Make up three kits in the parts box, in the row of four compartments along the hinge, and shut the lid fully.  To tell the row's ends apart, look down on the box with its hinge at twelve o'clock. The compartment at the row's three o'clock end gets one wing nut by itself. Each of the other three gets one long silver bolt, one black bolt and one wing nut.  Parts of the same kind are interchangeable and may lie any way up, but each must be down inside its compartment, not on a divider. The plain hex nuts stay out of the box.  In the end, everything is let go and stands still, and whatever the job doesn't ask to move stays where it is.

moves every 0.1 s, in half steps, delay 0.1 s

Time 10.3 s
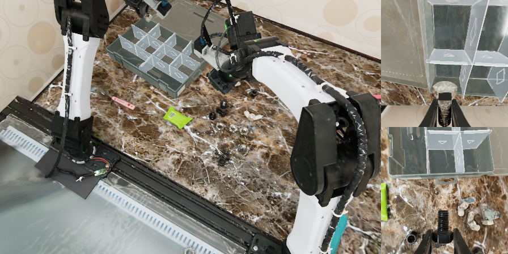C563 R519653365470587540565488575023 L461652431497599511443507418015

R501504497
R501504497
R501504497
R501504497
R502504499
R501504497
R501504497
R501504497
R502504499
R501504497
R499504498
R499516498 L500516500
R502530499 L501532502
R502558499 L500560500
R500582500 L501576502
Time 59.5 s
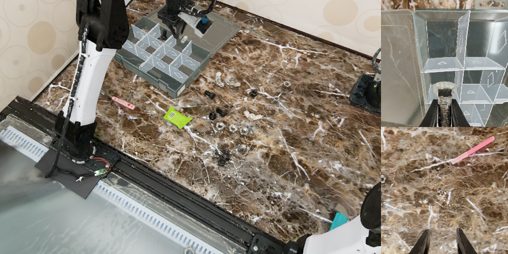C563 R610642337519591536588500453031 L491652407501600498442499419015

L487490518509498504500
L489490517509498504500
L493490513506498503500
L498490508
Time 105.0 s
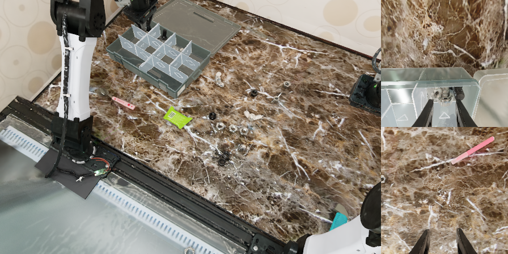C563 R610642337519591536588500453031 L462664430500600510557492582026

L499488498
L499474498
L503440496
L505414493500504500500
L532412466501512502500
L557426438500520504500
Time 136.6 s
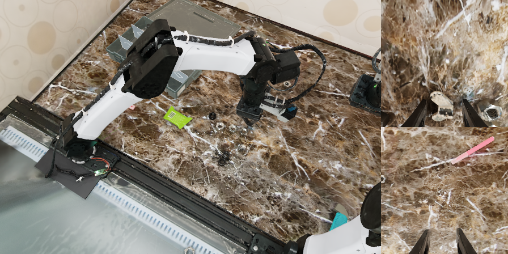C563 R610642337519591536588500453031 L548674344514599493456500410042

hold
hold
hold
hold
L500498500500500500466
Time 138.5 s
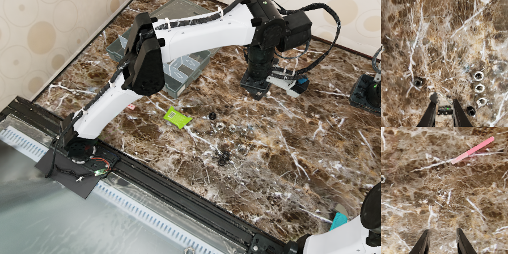C563 R610642337519591536588500453031 L546651351517598494455503411019

L372458608507512517490
L372464615510516510490
L377466621513518507490
L381480619513520507490
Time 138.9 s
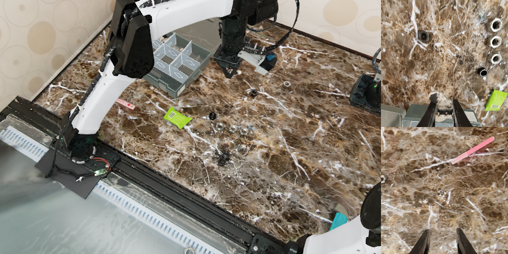C563 R610642337519591536588500453031 L527649369506600493455497411019

L386490620515522506490
L390500619515522506490
L393502617515522506490
L405498605514520504490
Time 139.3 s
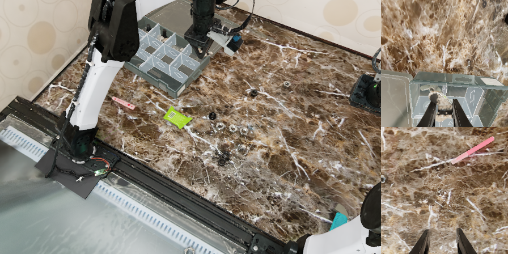C563 R610642337519591536588500453031 L508652389501600495451496413019

L415498593514518504490
L431502573510516506490
L443506559507514505490
L463508541506512506490
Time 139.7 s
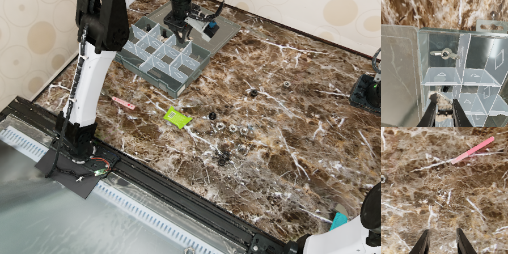C563 R610642337519591536588500453031 L494653404501600499447500415019

L475508530505510504490
L488502520505508504490
L495496512504506503490
L496496509
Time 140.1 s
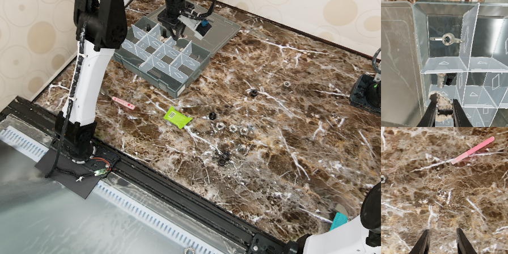C563 R610642337519591536588500453031 L491655408500600500443500418019

L495496507
L495496507
L495496507
L494498506
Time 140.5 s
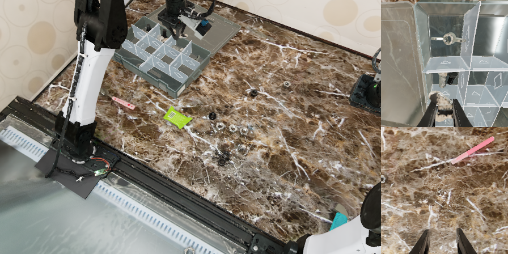C563 R610642337519591536588500453031 L491654409501600501442501418019

L494498501
L496500500
hold
hold
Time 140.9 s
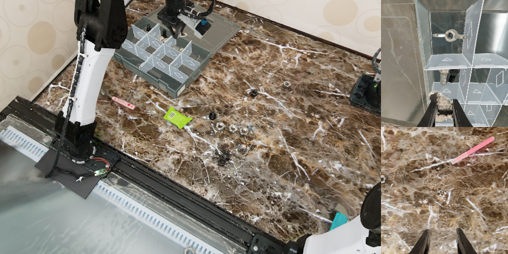C563 R610642337519591536588500453031 L491654410500600502442501418019

hold
hold
hold
hold
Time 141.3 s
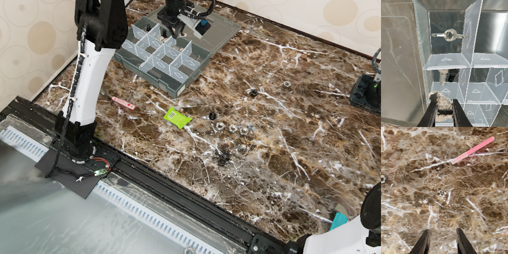C563 R610642337519591536588500453031 L490654410499600502442501418019

hold
L502512499
L502524499
L503544501
L504560500
L506558503
L510550506
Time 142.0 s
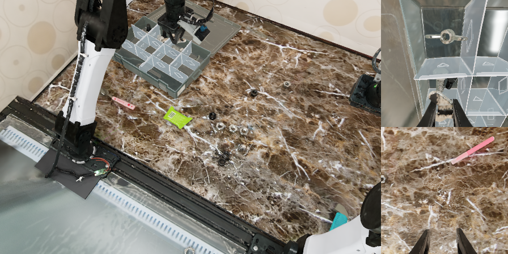C563 R610642337519591536588500453031 L490660409498600500442498418019

L511534508505498497490
L510526506
L508520502
L504516500
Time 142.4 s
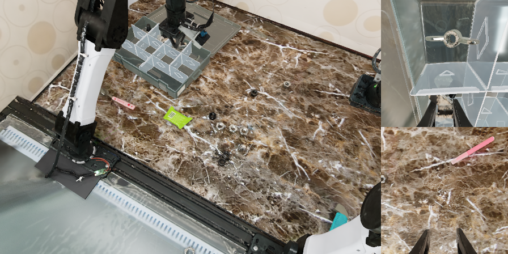C563 R610642337519591536588500453031 L490665410499600501442500418019

L503512498
L503512496
L502512495
L502512495
L503510496
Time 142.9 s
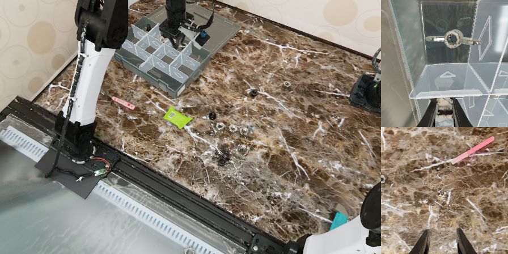C563 R610642337519591536588500453031 L490665410499600501442500418019

L503506498
L503502498
hold
hold
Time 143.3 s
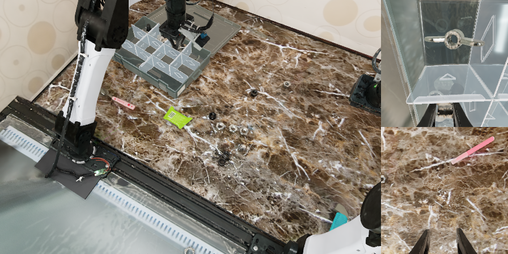C563 R610642337519591536588500453031 L490666410499600501443500418019

hold
hold
L502500499500502500514
L502500499500502500507
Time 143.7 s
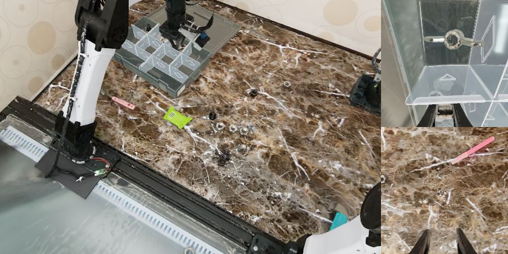C563 R610642337519591536588500453031 L490667410499600501443500418019

hold
hold
hold
hold
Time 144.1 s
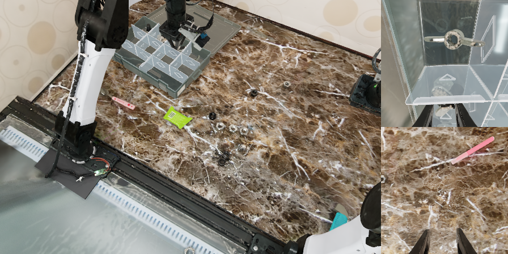C563 R610642337519591536588500453031 L490667410499600501443500418025

hold
R489500509502500503500 L500484500
R478500519505500504500 L500470500
R453502542510504510500 L501436502503490498500
R425502567516506516500 L501404502504482495500
R396508597524512528507 L497406499506462494500
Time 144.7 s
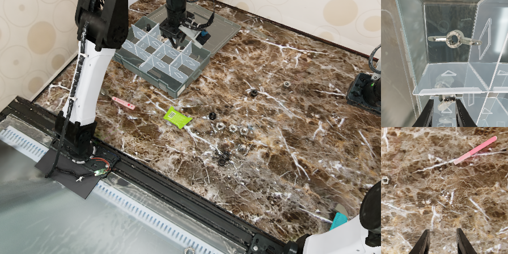C563 R606641339518591538588502452031 L491663410499600502444501417025

R382514613532516537507 L492416493507448492500
R379516624540522547509 L483434486506438490500
R376514631544524554506 L485432490509436488500
R375520629545526560509 L484436493510438485505
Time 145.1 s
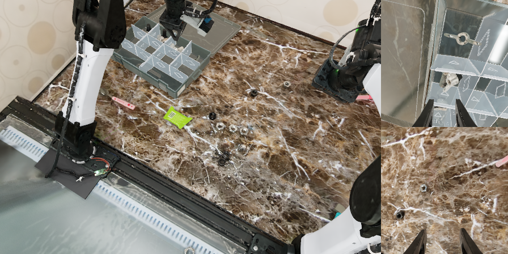C563 R588644355506587549583522449041 L491655410501600504463504407025

R369530627545526564507 L486442496512442484505
R369536627545524569510 L485454497510446485500
R369532630547522572506 L485458502512446484500
R372528633547520572500 L483460507513448482500
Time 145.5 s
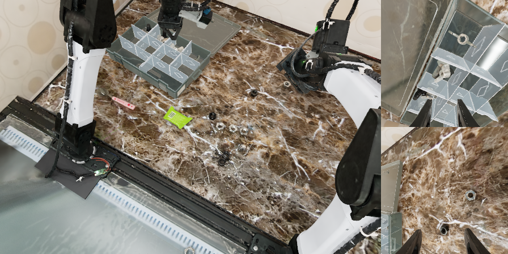C563 R568651372490577564566553447053 L489651407502600506487506401030

R372524633547518572500 L482464508513448482500
R375522629545514569500 L479466512514446481500
R376518624543512565500 L481470511515444478500
R390504616542508555500 L481476511516440475506
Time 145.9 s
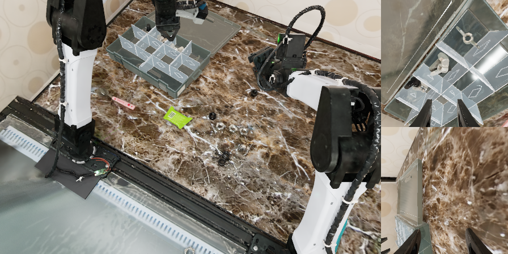C563 R549664388475561575540577451054 L485650405504600509510508401030

R402484612542508547500 L482478512515434473506
R423470596538506536500 L481480515517428468500
R436482574528504530500 L482484517516422466500
R456484552521502521500 L483490514516420463500
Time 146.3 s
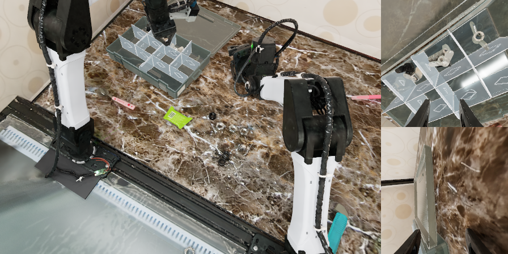C563 R534669403467545583521589460054 L481652402507599513539509409035

R469486538517502514500 L485490518515420462500
R480488525513502507500 L487492518515430462500
R485488518512500505500 L490490524515438464500
R487488514511500503500 L497484527516452471500
